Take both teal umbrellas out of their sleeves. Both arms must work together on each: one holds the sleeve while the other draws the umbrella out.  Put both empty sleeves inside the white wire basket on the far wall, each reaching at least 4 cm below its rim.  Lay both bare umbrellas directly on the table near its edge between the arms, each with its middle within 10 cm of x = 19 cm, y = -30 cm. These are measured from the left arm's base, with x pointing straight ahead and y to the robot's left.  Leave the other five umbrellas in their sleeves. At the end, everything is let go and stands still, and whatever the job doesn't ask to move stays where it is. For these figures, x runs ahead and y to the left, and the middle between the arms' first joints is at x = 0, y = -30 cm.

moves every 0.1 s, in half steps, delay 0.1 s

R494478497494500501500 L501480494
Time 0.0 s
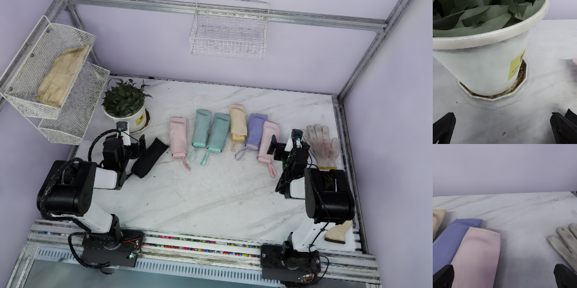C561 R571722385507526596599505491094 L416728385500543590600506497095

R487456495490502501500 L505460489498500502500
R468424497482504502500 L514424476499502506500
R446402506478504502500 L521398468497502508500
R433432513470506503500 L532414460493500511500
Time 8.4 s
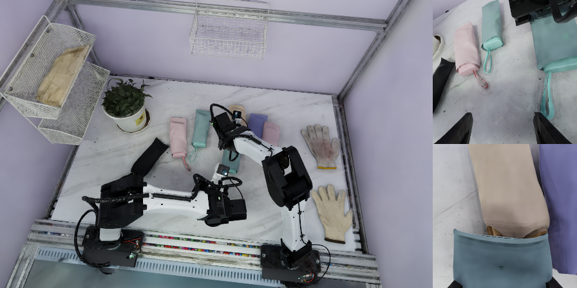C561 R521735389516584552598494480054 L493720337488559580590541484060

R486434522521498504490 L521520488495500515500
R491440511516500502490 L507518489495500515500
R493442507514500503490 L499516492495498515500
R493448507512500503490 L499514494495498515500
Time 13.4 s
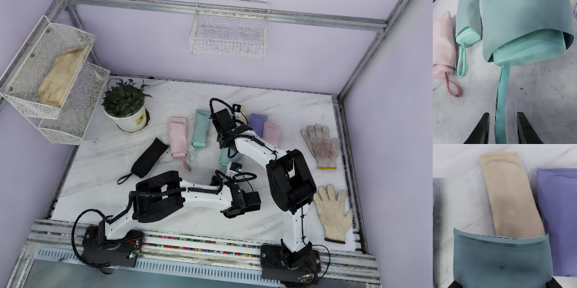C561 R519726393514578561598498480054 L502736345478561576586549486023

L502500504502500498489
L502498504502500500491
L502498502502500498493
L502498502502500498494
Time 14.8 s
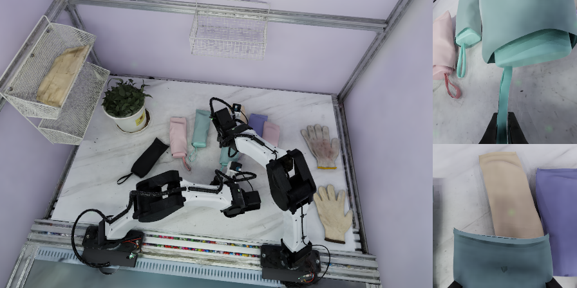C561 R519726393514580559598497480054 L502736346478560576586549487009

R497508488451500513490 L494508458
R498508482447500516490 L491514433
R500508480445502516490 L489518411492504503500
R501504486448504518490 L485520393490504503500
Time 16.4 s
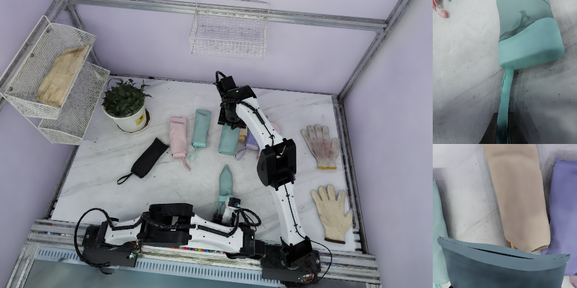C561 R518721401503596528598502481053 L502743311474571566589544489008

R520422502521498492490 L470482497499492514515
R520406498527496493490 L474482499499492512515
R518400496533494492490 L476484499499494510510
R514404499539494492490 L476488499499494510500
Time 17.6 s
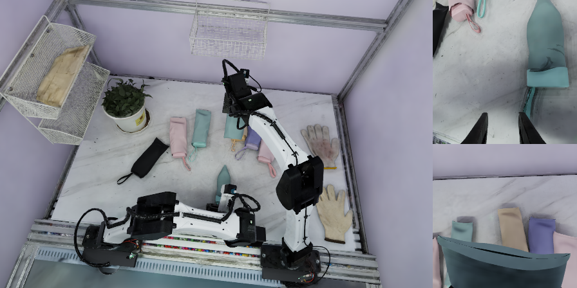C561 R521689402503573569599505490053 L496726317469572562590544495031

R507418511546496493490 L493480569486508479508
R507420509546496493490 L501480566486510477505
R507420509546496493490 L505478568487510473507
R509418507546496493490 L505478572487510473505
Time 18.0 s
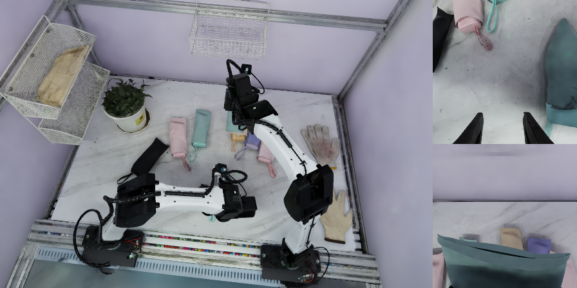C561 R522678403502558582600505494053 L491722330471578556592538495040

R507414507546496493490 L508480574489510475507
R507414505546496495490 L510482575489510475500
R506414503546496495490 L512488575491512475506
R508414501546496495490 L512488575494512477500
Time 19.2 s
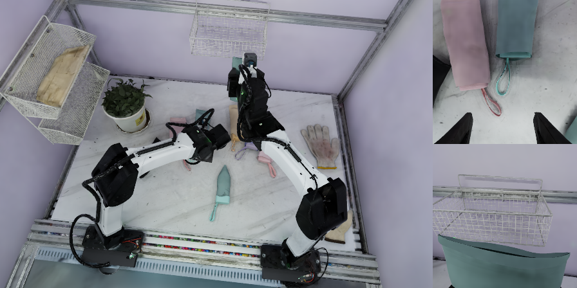C561 R521648405496505600600500504053 L482721366485589543598519494060

R513474491514498499490 L528502594500512478505
R509486491508498499490 L528500594502512478500
R509490491506500499490 L530498595504512479505
R511492491 L530498595504512479500
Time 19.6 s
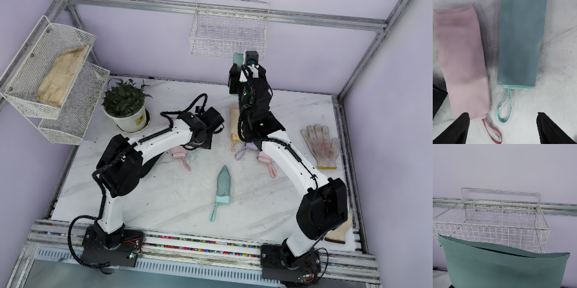C561 R521644405495496600600500505053 L480724380490591539599513495068

R509494493 L530500597504512481500
R506494495 L530502597504512481500
L530504591504512483500
L530506575503512488500
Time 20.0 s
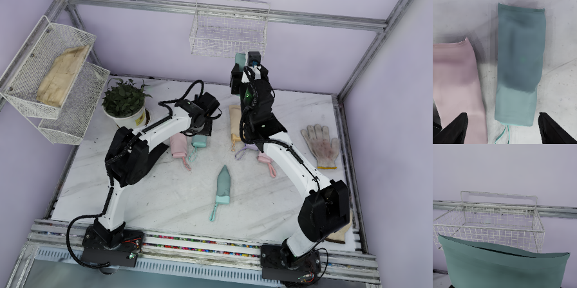C561 R523642404495494600600499505053 L480726395495592538600507495070

R500506500 L531504563503512490500
R500506500 L528500541505512491500
R500504500 L526498536505510491500
L524496534505510491500
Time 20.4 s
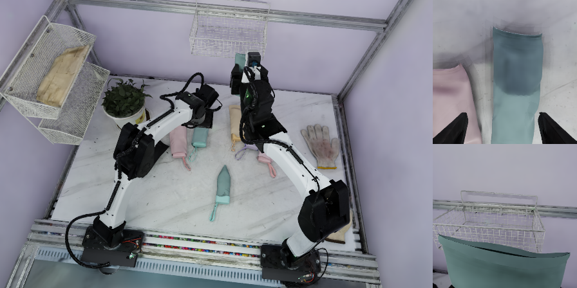C561 R523643404495494600600499505053 L481728402497593537600505493070

L526496541507508491500
L522498540507508491500
L522498536505508491500
L522498534505508491500
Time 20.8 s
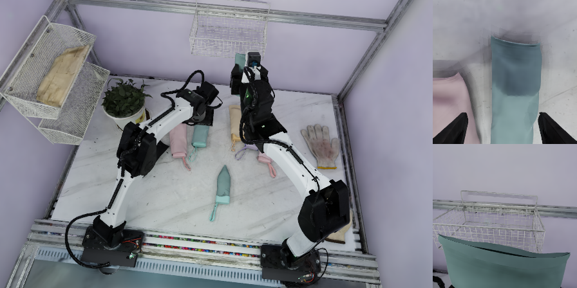C561 R523643404495494600600499505053 L482728406498593536600505493070

L524496534507508491500
L521498532507508491500
L523496526507508493500
L523494524507508493500
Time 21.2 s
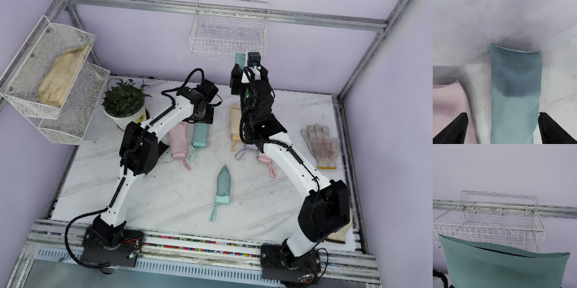C561 R523643404495494600600499505053 L482729408499593536600504493070

L522494520507508493500
L522494520507508491500
L522494520509508491500
L522494520509508491500
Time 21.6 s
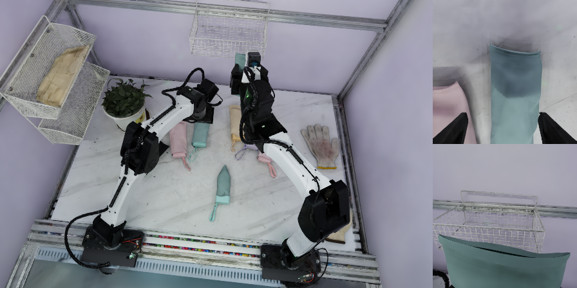C561 R523643404495494600600499505053 L482729409499594535600504492070

L520494520509506493500
L514496515508504495500
L509498509
L505500506
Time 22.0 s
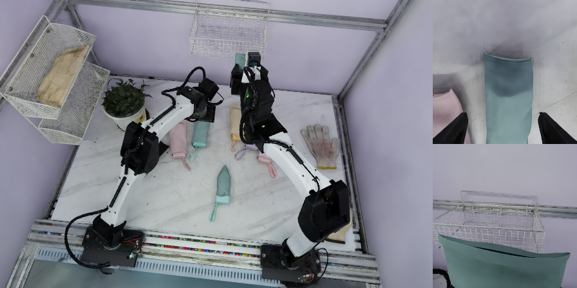C561 R523643404495494600600499505053 L484728411502592538599502490070

hold
L500504498
L498504496
L498504496
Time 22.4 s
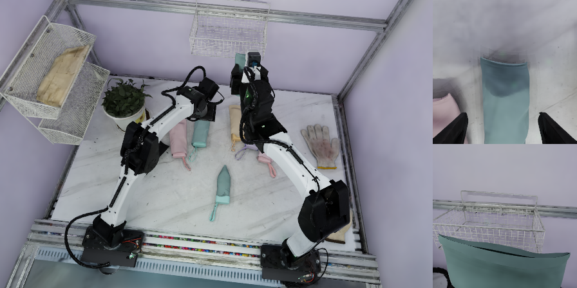C561 R523643404495494600600499505053 L485728412504592540599501489070

L498504496
L498504496
L498504496
L498504496
L498504496
L498502496
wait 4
R501478506508500499490
R503456510514500501490
R506426515524498501490
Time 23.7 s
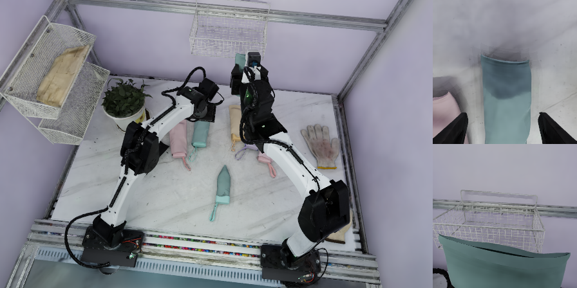C561 R523642404495494600600499505053 L485729411503592539599501489070

R506402519532498503490
R502400524534498500490
R497412530534498498490
R494424535530498497490
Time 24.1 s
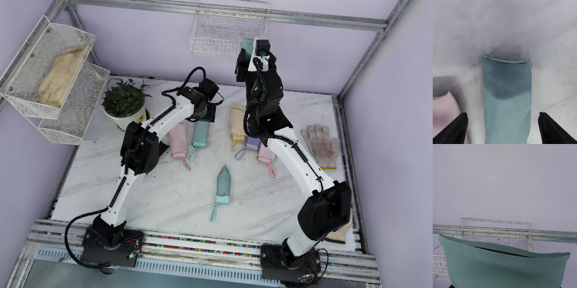C561 R526628405496481598600501504053 L485729411503592539599501489070

R492432535530498497490
R494432543530498499490
R497430549530500499490
R497446549524500498490
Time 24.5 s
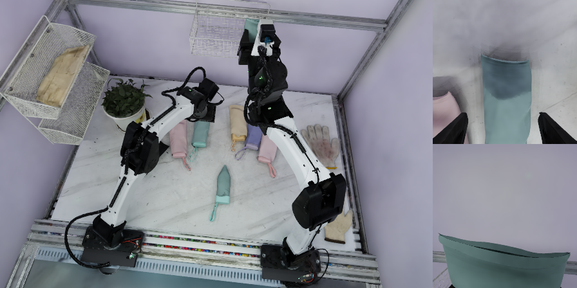C561 R527612409496463593600501505053 L485729411503592539599501489070

R494472561516498496490 L505506506502500500505
R494496575508498495490 L509514511502500500505
R491516591 L512534521504500500505
R491538604495498494490 L513552533
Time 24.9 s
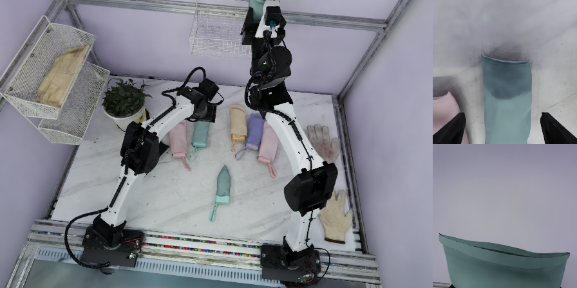C561 R529601415497451587600501504053 L485729411503592539599502489075

R488568602485498493490 L514562541
R488586598479496494490 L515560545506500497500
R487604586473496495490 L513542543508500495500
R488608576472496497490 L511526543510500495500
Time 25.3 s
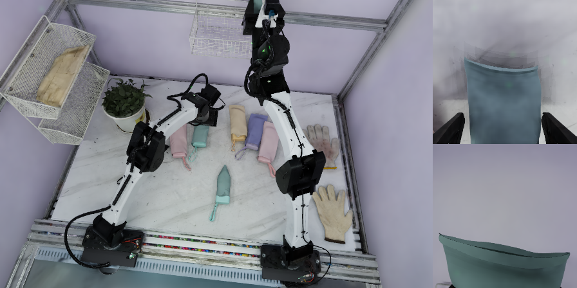C561 R530605427497452588600500503053 L486741413501593537599503490077

R487614568470496497490 L508506535510500495500
R488614562470496499490 L509496529510502495500
R489602553476498499490 L508492523508502495500
R489608551474498499490 L508492519506502495500
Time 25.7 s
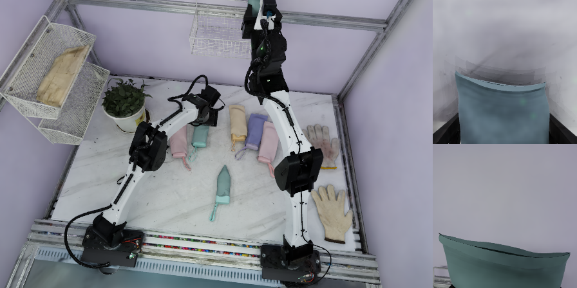C561 R530612432496461592600499504053 L486744416501593538600502490077

R487612550474498499490 L506492519506502495500
R487612548474498499490 L506494517506502497500
R488600543478498498490 L503498514
R492588537480498498490 L503502508
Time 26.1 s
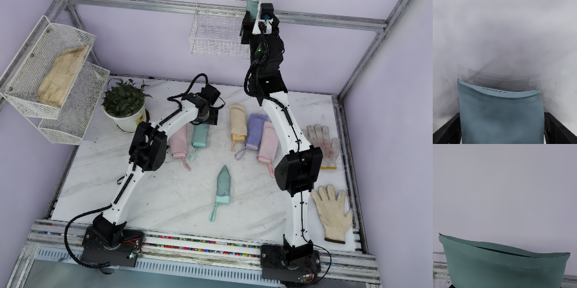C561 R530620435495468594600499505053 L487743418503592540599502490077

R493580533482500498490 L502502504
R491580531482500500490
R491576529484500500490
R493572527484500500490
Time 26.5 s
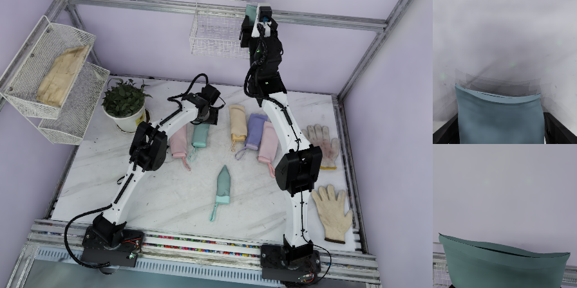C561 R530625437495472596600499505053 L487743418503591540599502489077

R493570525484500500490
R493564525486500499490
R494556521488500499490 L500500498500500498492
R494550521490500501490 L502498498500500498492
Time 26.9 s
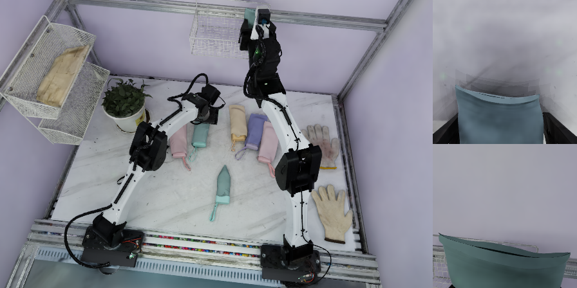C561 R529628438495475597600499505053 L487743419503591541599501489075

R494548519490500501490 L500500498498500500484
R494546519492500501490 L500500496498500500484
R494546519492500499490 L500500496498500500484
R496542519492500499490 L502502496498500500484
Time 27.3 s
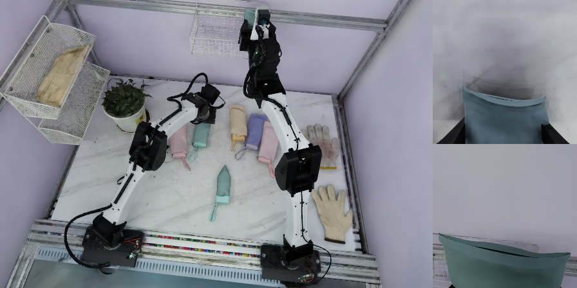C561 R529630438495476597600499505053 L487743419503591541599501490057

R496534517494500501490 L502502496498500500484
R497526512 L500502496498500500484
R499516508 L500502496498500500492
R500504502 L500502496498500500492
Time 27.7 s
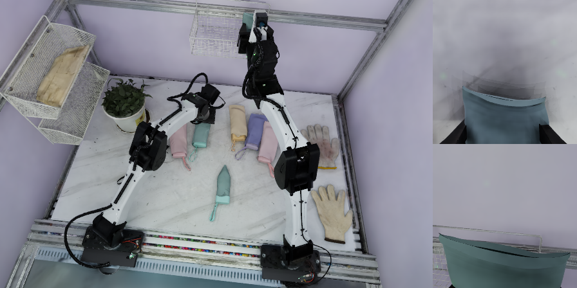C561 R529634440495478598600499505053 L487743419504591541599501490054

L500502496498500500492
hold
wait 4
R500498498500500500532 L499484492
R500498498500500500532 L498466484
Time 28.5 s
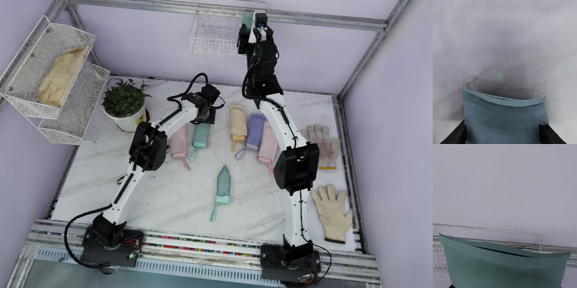C561 R529635440495479598600499505058 L487743419504591540599501489054

R500498498500500500521 L497440474
L494412466
L494402466
R500498484 L500388458510494497490
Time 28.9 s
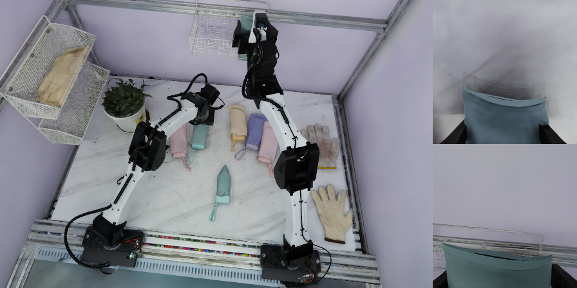C561 R529635440495479598600499505083 L485742415501593536599503489054

R501498472 L503380453517490494490
R502488441 L500398442523486494490
R506476419 L500416444529480493490
R508470405 L499436452533476492490
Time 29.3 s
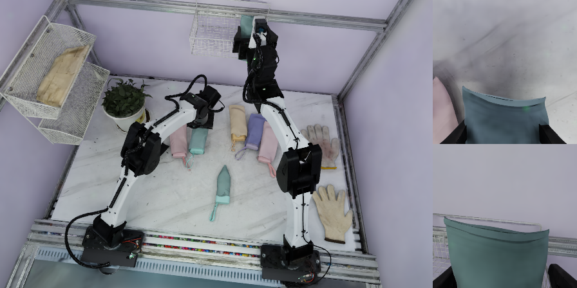C561 R530640437495483598600498505083 L484734404499594535600505492054

R505458397508500503500 L500446462537472492490
R503452393508502503500 L500448466539472492490
R503450393508502503500 L498444466539470490490
R505462397504504504495 L501438488535476488490
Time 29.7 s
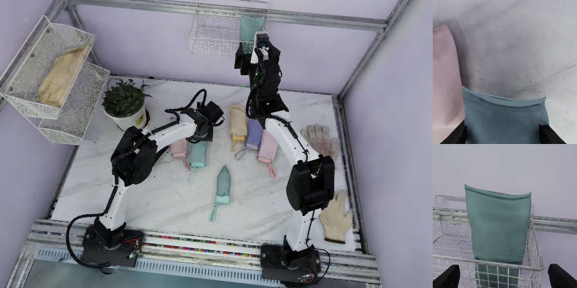C561 R531643424495489599600497505083 L483735391493591540600508501054

R508478403498504504495 L503434512531482489490
R509492409492504503493 L503436528529488489490
R509504413488506501500 L499442526525490491490
R509512413486506501494 L498444522521492492490
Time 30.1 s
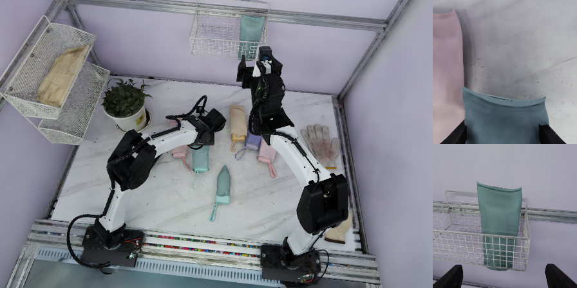C561 R531644410496493600600497504076 L484734388491589545600506507054

R509520413484506500500 L498446518519494492490
R511524412482506500495 L500452516517496492490
R511526412482506500500 L501466512512498495490
R511528412480506500495 L501488508
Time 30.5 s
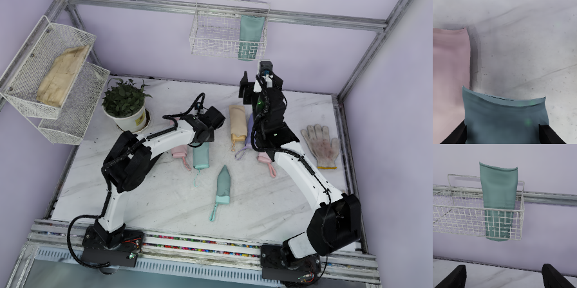C561 R532649397498503600600496502070 L484728390493585552600502509054

R511530412480506500500 L500504502
R507534415480506498495 L500508500
R505540417478506498500 L500508500
R502544419478506498495 L500508500
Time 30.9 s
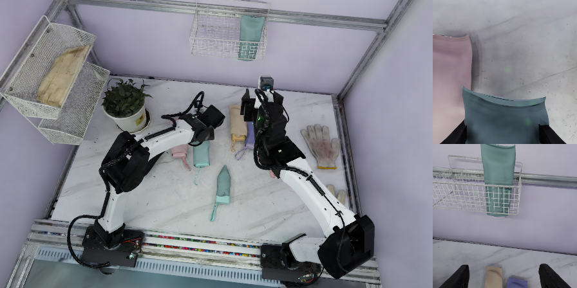C561 R533654385499514599600496501064 L484726391494584553600501510054

R502546419478508498500 L500508498
R498550422478508498500 L500508500
R496552424478510498500 L500508500
R493554428478510498500 L500508498
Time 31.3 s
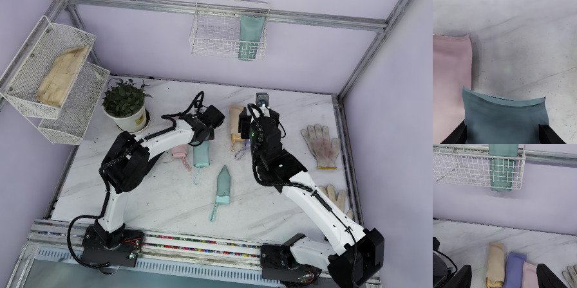C561 R530662373500525597600494501061 L484726391494584553600501510054

R491556429477510496500 L500508498
R489558433477510496500 L500508500
R487558435478512498500 L500508498
R484558439480512498500 L500508500
